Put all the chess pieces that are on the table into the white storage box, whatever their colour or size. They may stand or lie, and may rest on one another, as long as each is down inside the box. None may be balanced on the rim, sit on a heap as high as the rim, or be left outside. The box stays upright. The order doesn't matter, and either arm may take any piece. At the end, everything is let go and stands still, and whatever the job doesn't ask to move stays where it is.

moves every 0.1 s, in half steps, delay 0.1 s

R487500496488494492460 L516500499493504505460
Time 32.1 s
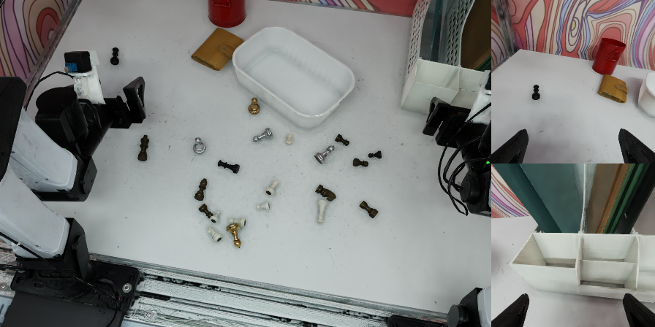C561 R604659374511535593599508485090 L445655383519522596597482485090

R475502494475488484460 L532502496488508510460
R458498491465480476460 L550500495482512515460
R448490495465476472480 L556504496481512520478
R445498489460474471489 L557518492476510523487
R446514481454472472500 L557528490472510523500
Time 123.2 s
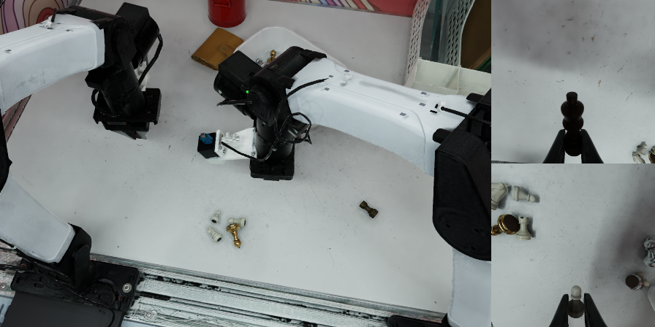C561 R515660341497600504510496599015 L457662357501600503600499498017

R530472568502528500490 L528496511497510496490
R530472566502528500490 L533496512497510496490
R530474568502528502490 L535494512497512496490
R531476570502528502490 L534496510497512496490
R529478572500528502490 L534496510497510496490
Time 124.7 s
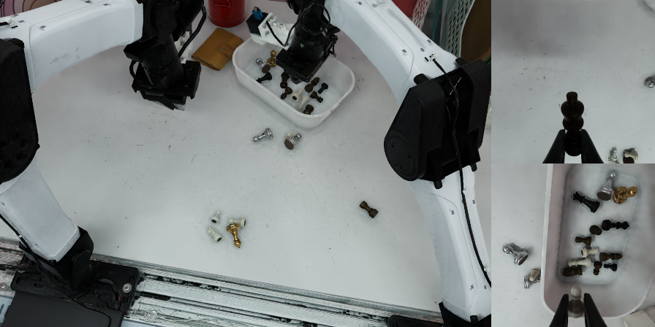C561 R529657386495599516560490579015 L475655369507599511598495483017

R495590531502528512490 L537504514499512496490
R492588526502528512490 L539504513499512496490
R491582520500530512490 L539504515499512496490
R491554520504522511490 L540504517499512496490
R493532518504514509490 L540506517499512496490
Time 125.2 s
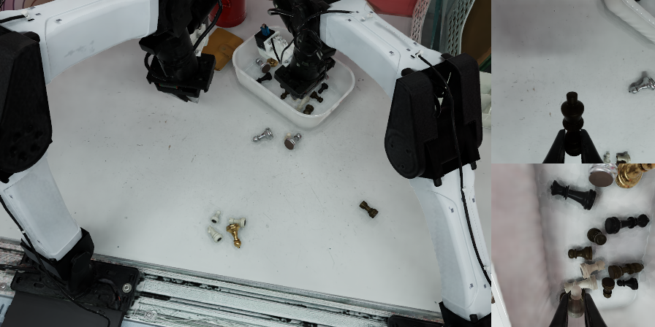C561 R530672388495599516572492569015 L481654372508599513597495478017

R494520513503508508490 L540506517499514496490
R496512511503504506490 L540508517499514496490
R503486504499510506516 L542506517501514496490
R509458494497518507516 L542508519501514496490
R525436481495522507514 L542508519501512496490
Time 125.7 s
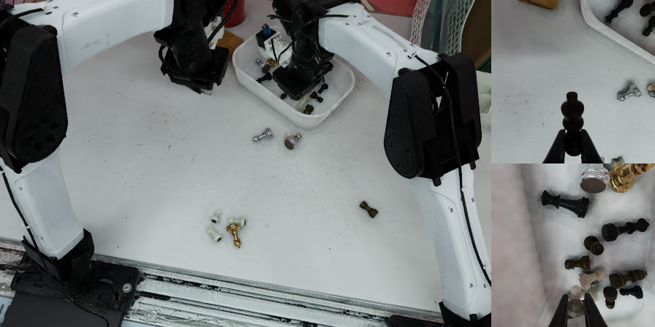C561 R529672389494598518576493565029 L487653376510598515596494472017

R536420471495524507500 L540508519501512496490
R537420469495520507500 L533510514499510496490
R544416460497522507500 L549508524503514495490
R546424453495524507500 L565508535505518495490
R555436442493526505500 L581510544509522492490
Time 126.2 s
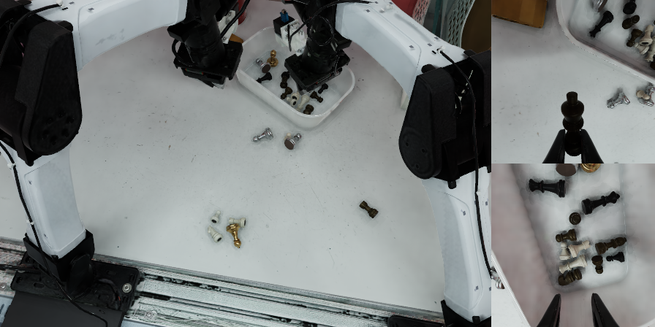C561 R536661384495599515584496554029 L494652380513598518594494467017

R559442441493528507500 L585514546509522492490
R562448440493528507500 L581518546509522494490
R562452440495528507500 L584518548511522494490
R560456440495528505510 L584524548511524494490
R560462438495528505510 L581528546511524496490
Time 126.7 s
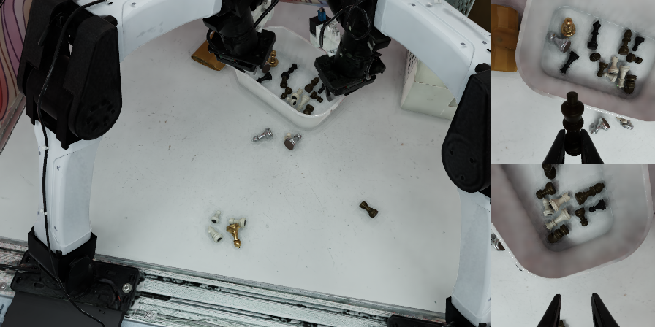C561 R549654373497599510592499539034 L509653389519596523590493456017

R548468449497524505506 L581536546513524496490
R539474456497520505500 L579542547513522496490
R533478466499516504500 L577554543514522498490
R529482466499514504500 L573560544514522498490
R530484464499514504500 L562572540512522500490
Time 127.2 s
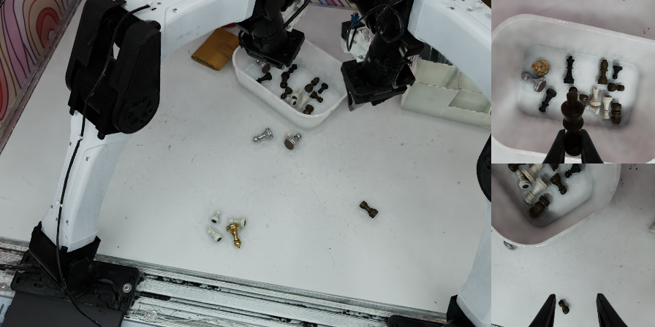C561 R557652365498600507596500527039 L523659397524593527584495445017

R530482464499514504500 L553580535512522500490
R531480466501514504500 L539578528513522502490
R531480466501512504500 L530574521513522502490
R531482466499512504500 L521556515508518501490
R531484466499514504500 L514546508504514501490
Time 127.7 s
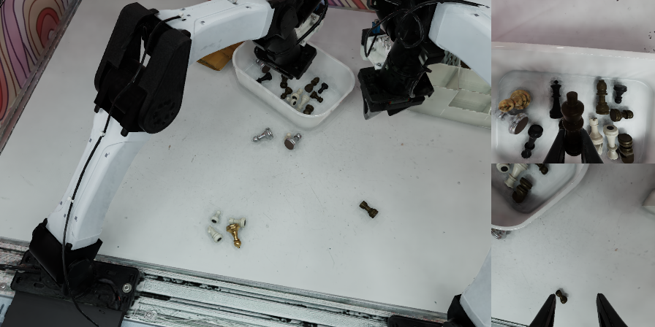C561 R563650360498600506598501519039 L529670401526592530578499437017

R530488464498514502500 L509540506502510502490
R530488462498514502500 L507538503500506502490
R530488464498512502500 L503510495501510504518
R532488464500512502500 L500484490499516506518
R530490464498512502500 L492460477499518508515
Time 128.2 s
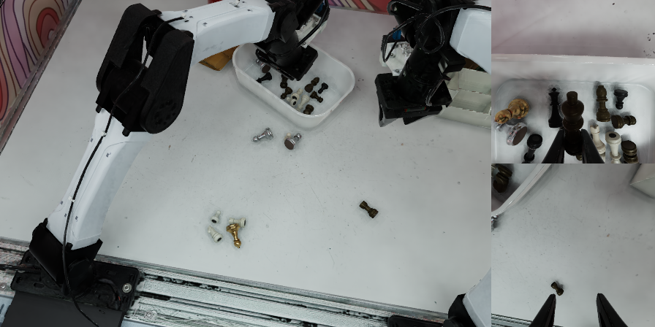C561 R569650355499600504599501511039 L529670402526591531575500434032

R527490467498512502500 L488434466497520507500
R522490474500510502500 L487428462499518504500
R523492469500510502500 L485416450498522502500
R526494465498512502500 L482414442498524500500
R530494464500512502500 L475430429494526503500
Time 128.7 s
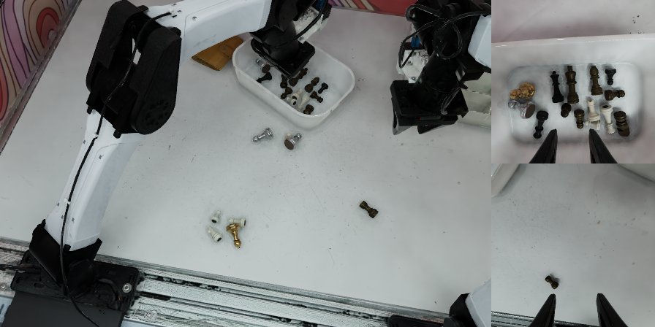C561 R574650351499600502600501505039 L526659396525593528569503428033

R530494464500514502500 L470452420491526504500
R530496464498512500500 L468474414489526506500
R531496466500512500500 L468488410489526504500
R531498466498512500500 L470498412488528502511
R532500462498514500500 L473504415490528500511
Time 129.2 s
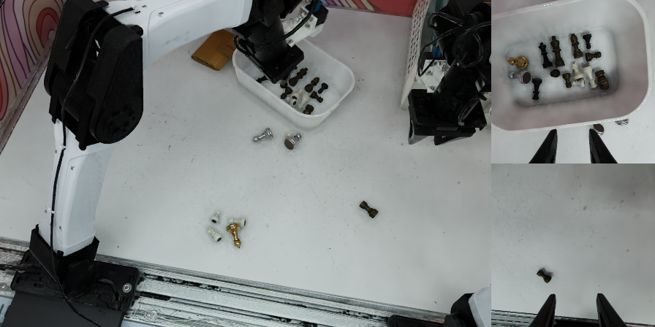C561 R580651346499600500600501497039 L518653381523595520560502420037

R530500464500512500500 L476518425492528499506
R528500465500512500500 L482530434493526497500
R520498474500508500500 L496522456497522494500
R517498481502508500500 L505526473499520492500
R513500481502508500500 L511522484503518491500
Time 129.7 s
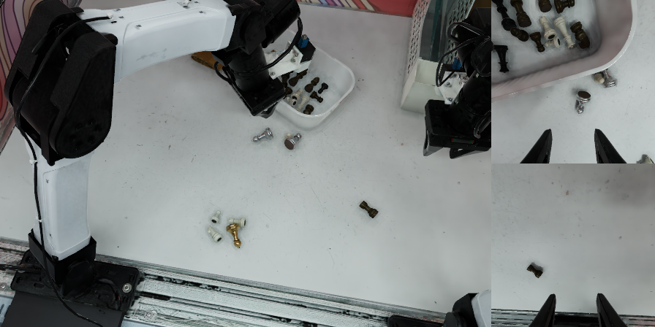C561 R585651341499600499599501489039 L512660370521597511550499413043

R513500481502508500500 L509526482503516491500
R512496486502506500500 L509522482503516491500
R512496486502506500500 L512516488503516491500
R510498486502506500500 L515510493503514491500
R509498484502506500500 L515508495503514491500
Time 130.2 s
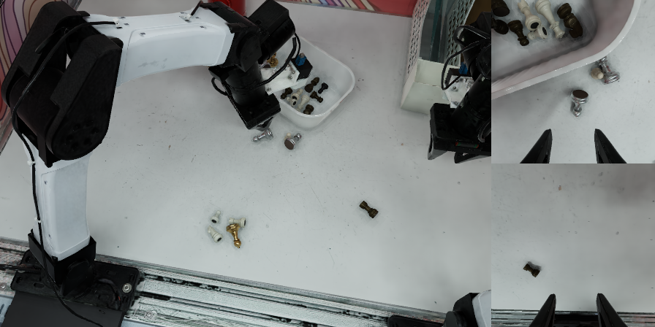C561 R587652339499600498599501486039 L511665368521597511545500411043

R510498486502506500500 L515512493503512491500
R510498486504506499500 L510516490501512494500
R510498486504506499500 L510518490501512494500
R508498488 L513510492499512494500
R507496493 L513506492499510494500
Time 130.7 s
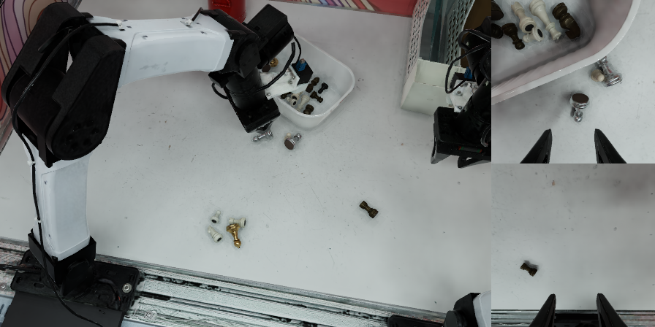C561 R588652338499600497599500483039 L511667368522597512542501409043

R505496493 L511504492499508494500
R503496493 L511504492499508494500
R503496493 L511504492497506494500
R503496495 L508504490497506494500
R504498497 L508504490497506496500
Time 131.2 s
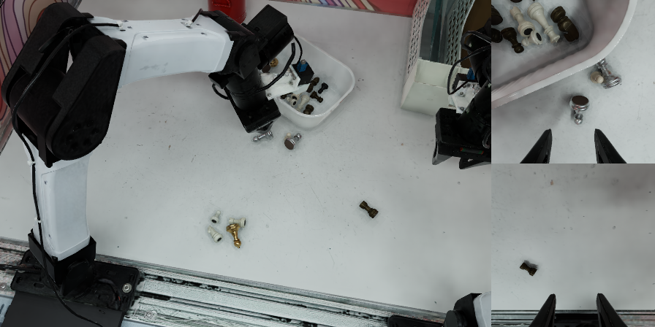C561 R588652337499600499598501483039 L512667368524596512541501409043

L505504493
L504500497
hold
hold
hold
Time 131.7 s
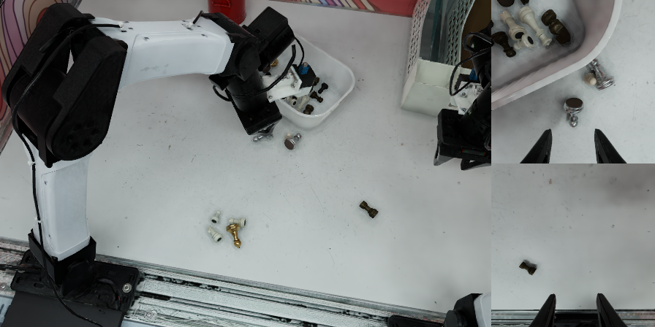C561 R588652337499600499598500482039 L513668367525596510538500408043

hold
L507530503
L515558505
L518570507
L518574507
L514564508
L512542508
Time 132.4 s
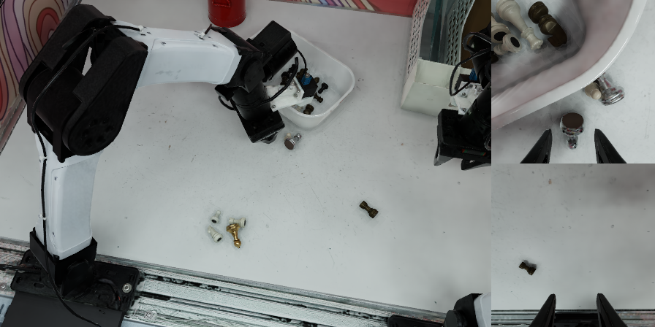C561 R588652337499600499598500482039 L515677368525596510537500407043

L507528505
L502522502
L500522500
L498522498
L497522496496496503500
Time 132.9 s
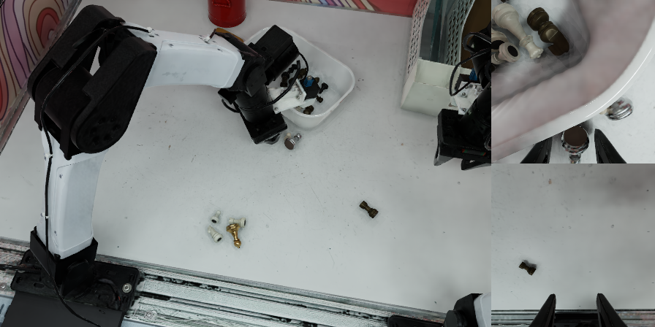C561 R588652337499600499598500482039 L516678369527596511537500407043

L495520497496496503500
L496512499
L498504500498498502460
L498500500500498500460
L489472496498498502476
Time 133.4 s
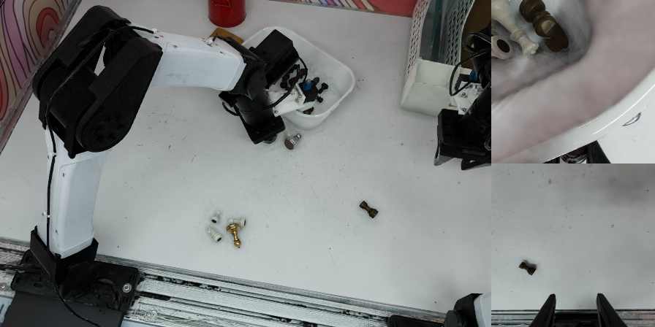C561 R588652337499600499598500482039 L516680368526596511538500408025

L482444491498500502476
L474412488498500502476
L469382487
L484388499507500495490
L491414504507500493490
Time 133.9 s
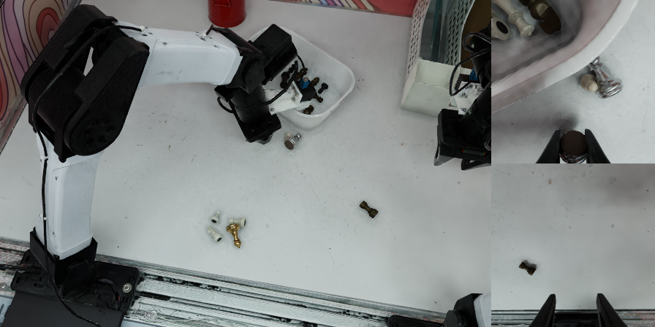C561 R588652337499600499598500482039 L513671365524597508538499408025

L491452504
L491472504
L493472505
L495472507
L499472506
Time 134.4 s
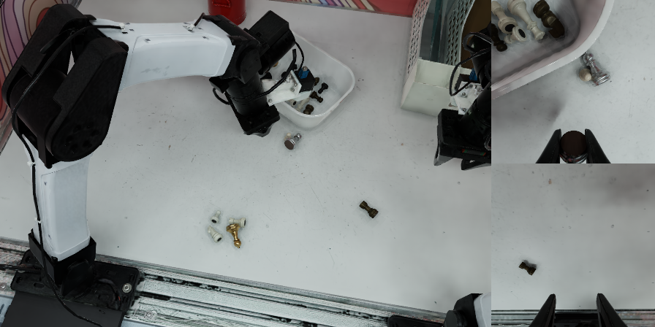C561 R588652337499600499598500482039 L512668365523597508539498408025

L503472508505502495490
L507476505505502495490
L505488503
hold
L500504500
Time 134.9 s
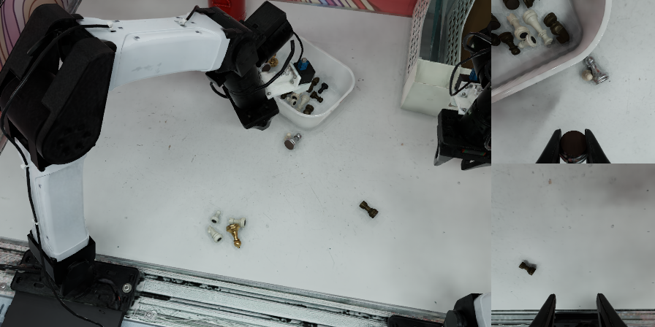C561 R588652337499600499598500482039 L512664366526596510539500408025

L500504500
L500504500
L500504500
L500504500
L500504500
L500504500
L500504500
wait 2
L500504500
L500504500
hold
L500504500
R496500499500496500494 L505488515500494500490
R493502497500490500494 L508470531502488498490
R489502496500488500500 L513456550504482497490
R487502496500484500500 L513454561502476500490
R485500497500482500500 L509468563499474504490
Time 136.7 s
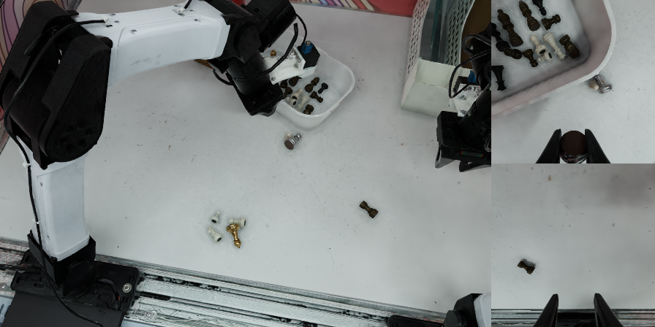C561 R588653336499600497599500484034 L516656373530594516543502410025

R483498497502480500500 L505478562495474507490
R483498497502480500500 L501490565494472511490
R483500497502480500500 L499496565494472511490
R483500497504480499500 L500510567494472513490
R481500497504480499500 L499524565492472514490
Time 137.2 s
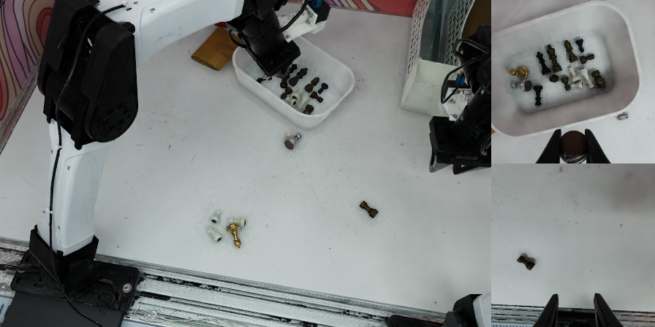C561 R585654335499600496600500495034 L521650390528594522556503417025

R481500497504482499500 L499546561490472514490
R481498497506482501500 L495564554488472514490
R483498497506482501500 L491582538486472515490
R481498497506480501500 L489588528488472514490
R482500499506480501500 L489592518488472512490
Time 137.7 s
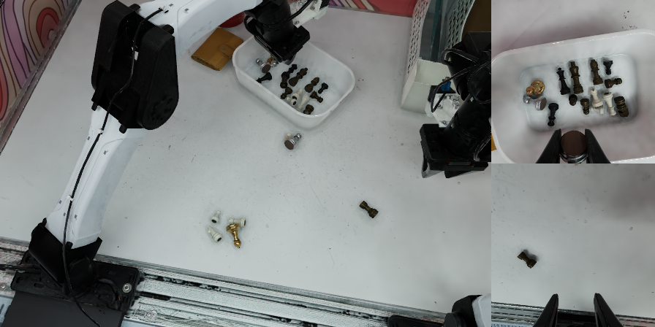C561 R583656334500600496600500502034 L523660400522596520565501424025

R479502498506480501500 L491592516488472510490
R482502499506480501500 L493582516489472508490
R482502499506480501500 L492572514491472508490
R482502499506480501500 L492550510495478507490
R482502499504482501500 L494530509499484504490
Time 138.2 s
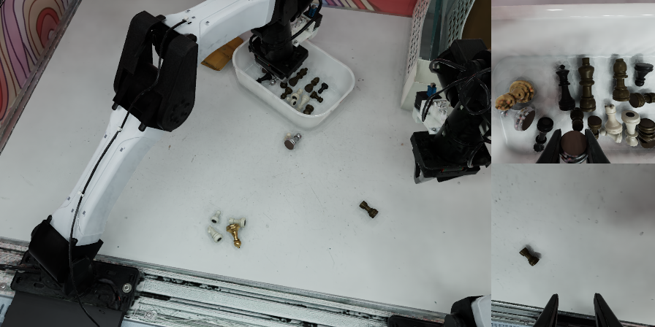C561 R580658332500600496599501513034 L523673401516597515575498434025

R482502499504482501500 L493528505499490504490
R482502501506482501500 L491528506499492506490
R482504499504480501500 L490498502501490504517
R482504499506480501500 L487470498502488500517
R486498500506484501500 L487470498502490500515
